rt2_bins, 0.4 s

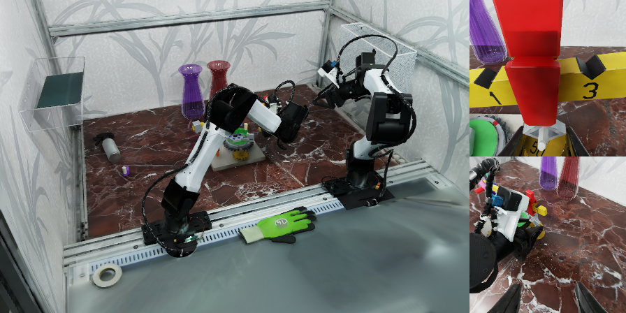R 235 -266 220, 64 58 -50, 67 -74 0, 51. L 340 -115 99, 96 5 -27, 5 -100 -2, 38. Camera -805 397 861, 76 -26 -60, -32 -95 0

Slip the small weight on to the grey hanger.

0 128 128 128 128 128 128 114 128 128 128 128 128 128 255
